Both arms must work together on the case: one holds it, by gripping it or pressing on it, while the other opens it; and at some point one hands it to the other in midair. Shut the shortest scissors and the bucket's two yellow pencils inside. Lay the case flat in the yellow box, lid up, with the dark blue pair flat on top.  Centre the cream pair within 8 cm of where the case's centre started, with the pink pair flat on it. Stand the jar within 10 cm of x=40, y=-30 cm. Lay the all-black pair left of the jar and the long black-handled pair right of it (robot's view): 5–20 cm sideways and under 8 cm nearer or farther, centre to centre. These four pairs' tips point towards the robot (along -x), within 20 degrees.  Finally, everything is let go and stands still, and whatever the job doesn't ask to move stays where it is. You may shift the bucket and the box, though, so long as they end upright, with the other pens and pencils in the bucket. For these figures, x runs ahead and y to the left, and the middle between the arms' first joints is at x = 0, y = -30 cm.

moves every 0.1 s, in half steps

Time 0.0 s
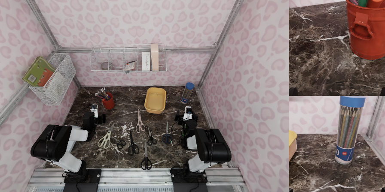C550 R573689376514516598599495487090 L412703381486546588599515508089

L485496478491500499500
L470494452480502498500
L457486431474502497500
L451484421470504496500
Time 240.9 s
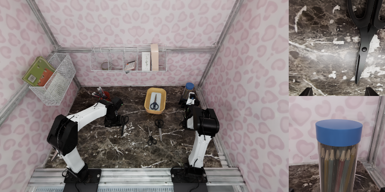C550 R586686408516499599599499484088 L451702353500600501600500508056

R506530538487500502500
R505532535487500502500
R506530538489500503500
R506528534490500501500
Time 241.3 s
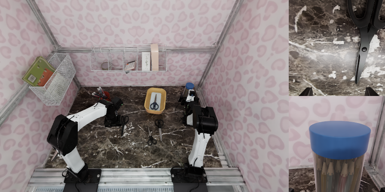C550 R587687416516500599599499484088 L451702353500600501600500508056

R502528520490500501500
R502528517490500501500
R503526515490500501500
R502524520492500502500
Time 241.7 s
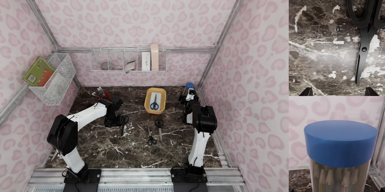C550 R587687418516501599599499484088 L451702353500600501600500508056

R502522520492500502500
R502524520492500502500
R503524515492500502500
R501524510492500502500
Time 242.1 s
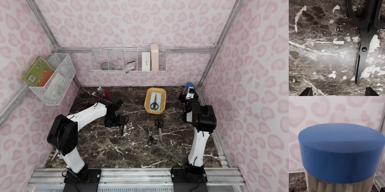C550 R588687421516501599599499484088 L451702353500600501600500508056

R500524504492500502500
R499522502492500502500
R499522502492500502500
R499518502492500502500
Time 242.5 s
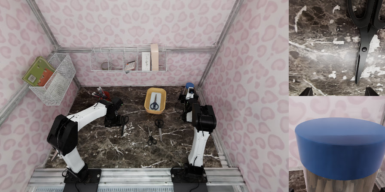C550 R588689421516502599599499484088 L451702353500600501600500508056

R499514502
R499506502497500501460
R500500500500498500460
R500498500500498500460
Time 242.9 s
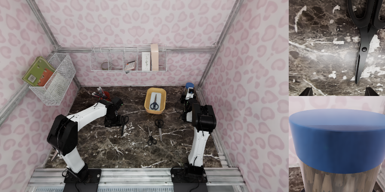C550 R588690422516505599599499484058 L451702353500600501600500508056

R500498500500498500460
R500498500502500501460
R498498499500500500460
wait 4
R503476499
R505452499
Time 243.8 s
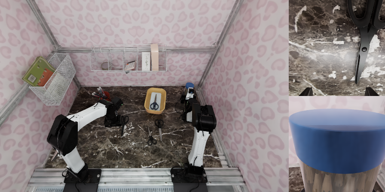C550 R588690422516506599599499484058 L451702353500600501600500508056

R507418500
R510384499
R512352500510500499490
R514326504515500497490
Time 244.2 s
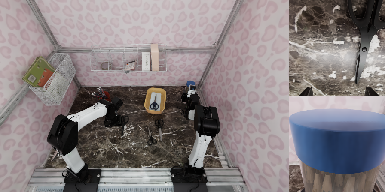C550 R589683421515513598599499485058 L451702353500600501600500508056

R510352503520500498490
R507356500517500498490
R505360496513500498490
R476380482508492498490
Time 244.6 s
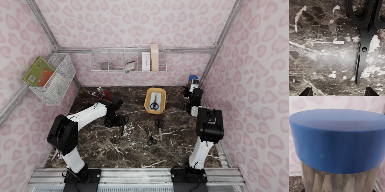C550 R590671422515514598599499485058 L451702353500600501600500508056

R449388468510488499490
R428406456508482498490
R412436452504480498490
R407458449501476498490
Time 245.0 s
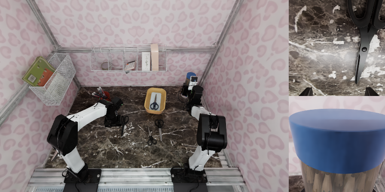C550 R580663416507516598600500493058 L451702353500600501600500508056

R410468448501478498490
R440462461506484497490
R441454462509484496490
R435446460511484497490
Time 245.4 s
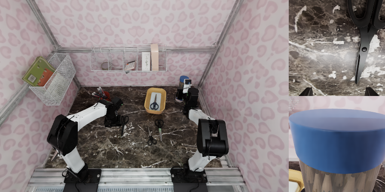C550 R569666410498523597600500502058 L451702353500600501600500508056

R422446451511480497490
R439444462513484498490
R439448462514484499490
R437454461514484499490
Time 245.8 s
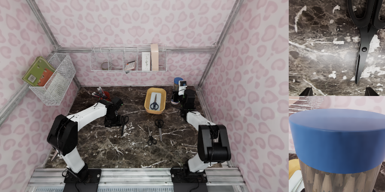C550 R560665406489524596599501511058 L451702353500600501600500508056

R422458451512480500490
R440452463514484499490
R443448463516484500490
R441450462518484501490
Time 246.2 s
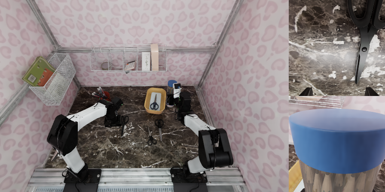C550 R548666399479527594598501521058 L451702353500600501600500508056

R424454452515480502490
R440452463515484502490
R444450465517486503490
R441452462519484504490
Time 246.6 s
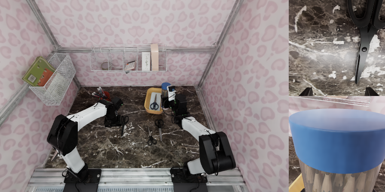C550 R538666394471527592595501530058 L451702353500600501600500508056

R427456454519482504490
R443452463520486505490
R446448466521486508490
R446444466523486509490
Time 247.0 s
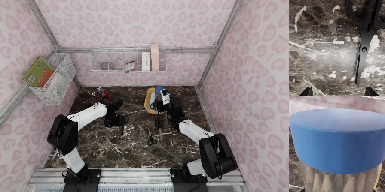C550 R528668388461529588592502540058 L451702353500600501600500508056

R432442458526484511490
R445436468526488511490
R446432469529488514490
R446430469530490515490
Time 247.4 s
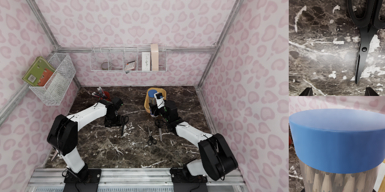C550 R516670382452528583587501550058 L451702353500600501600500508056

R434432462529486517490
R446432469528488516490
R449432473528490519490
R445436471528490519490
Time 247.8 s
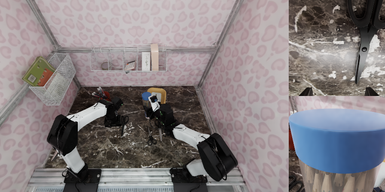C550 R506668376444524580582501557058 L451702353500600501600500508056

R431442463527488520490
R447446472524490518490
R451462476524492518490
R449472475526492519490
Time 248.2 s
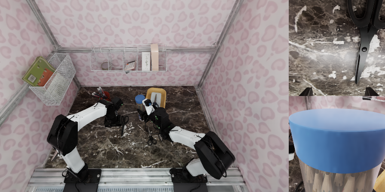C550 R497668371437519576577500564058 L451702353500600501600500508056

R453474477523494520490
R460488477523494520490
R477488487525498521490
R490498497523502520490
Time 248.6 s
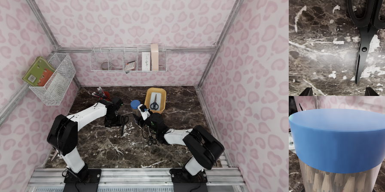C550 R489678367433518572573500568058 L451702353500600501600500508056

R496502500521502519490
R499496502523504520490
R499488502523504520490
R500468500523504520490
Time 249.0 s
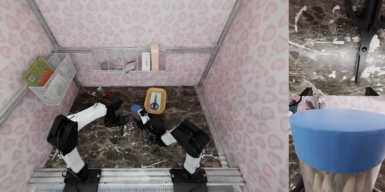C550 R489689367433518572573500568058 L451702353500600501600500508056

R500462500523502520490
R500464500523502520490
R500476500520502518490
R501478498516502516490
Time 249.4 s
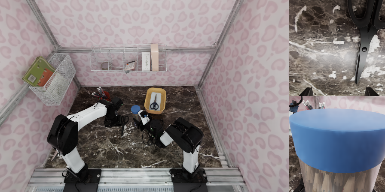C550 R489690367433512573574499568058 L451702353500600501600500508056

R504478498514502512490
R505484496510502510490
R505490496509502508490
R505494496508502507490
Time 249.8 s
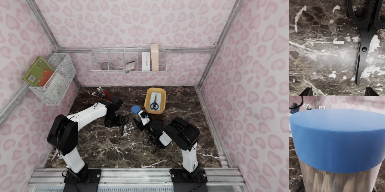C550 R488690367432509573573499568058 L451702353500600501600500508056

R505500496508502507490
R505504496506502506490
R505504496504502505490
R507502495
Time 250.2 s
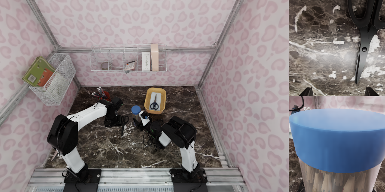C550 R488690367432505573573499568058 L451702353500600501600500508056

R507502495
R507502495
R507502495
R507502495
R505502496
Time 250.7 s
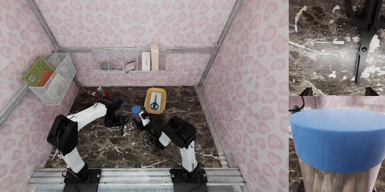C550 R488690367432505573573499568058 L451702353500600501600500508056

R504502498
hold
R503502499498502499532
R500502500498502499532
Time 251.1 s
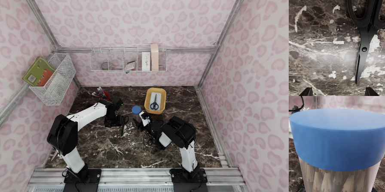C550 R489690367433504574574499567061 L451702353500600501600500508056

R500502500498500499526
hold
hold
hold
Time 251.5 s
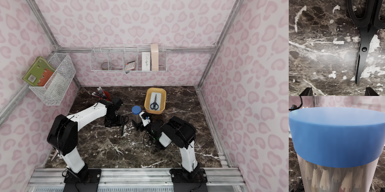C550 R489691367433505574575499567088 L451702353500600501600500508056

R508498486498498499500
R520492473498498496500
R538484455494498494500
R545468445496498495500
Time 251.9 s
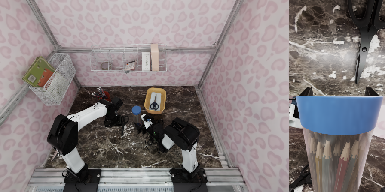C550 R494692362434510574575499567088 L451702353500600501600500508056

R549460443494498494500
R545472445491498492500
R539484453488498489500
R531498462486498488500
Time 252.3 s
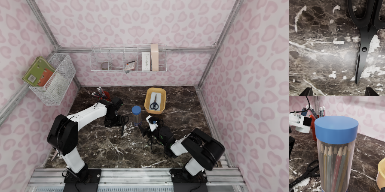C550 R501684354434512574575499566088 L451702353500600501600500508056

R523510467485498487500
R521516471485498487500
R518518473485498487500
R516514477487498490500
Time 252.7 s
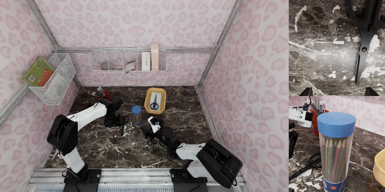C550 R505683350435518573575499567088 L451702353500600501600500508056

R514512480489498491500
R514512480491498492500
R513508482491498492500
R511504481492498493500
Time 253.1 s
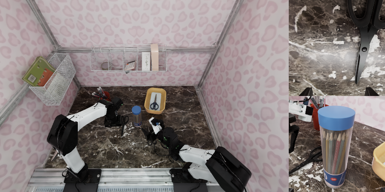C550 R507683348435523573575499567088 L451702353500600501600500508056

R506504485493498496500
R503506490
R500506496
hold
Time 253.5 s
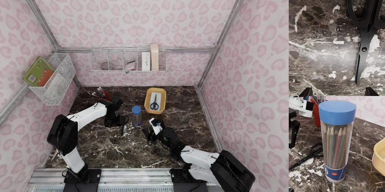C550 R508684346436526572574499567088 L451702353500600501600500508056

hold
R499496497
R498494499
R498494499
R500494500
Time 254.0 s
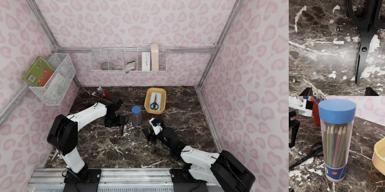C550 R508684346436526572575500567088 L451702353500600501600500508056

R500494500
hold
hold
hold
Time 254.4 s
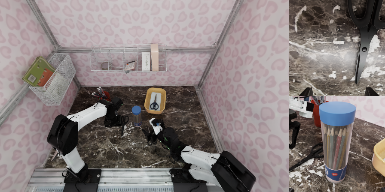C550 R508684346435526572574500567088 L451702353500600501600500508056

hold
hold
hold
hold
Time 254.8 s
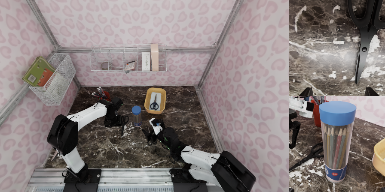C550 R508684346435526572574500567088 L451702353500600501600500508056

hold
hold
hold
hold
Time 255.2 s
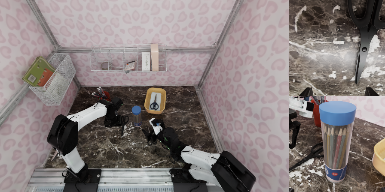C550 R508684346435526572574500567088 L451702353500600501600500508056

hold
hold
hold
hold
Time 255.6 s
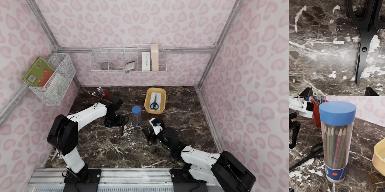C550 R508684346435526572574500567088 L451702353500600501600500508056

done
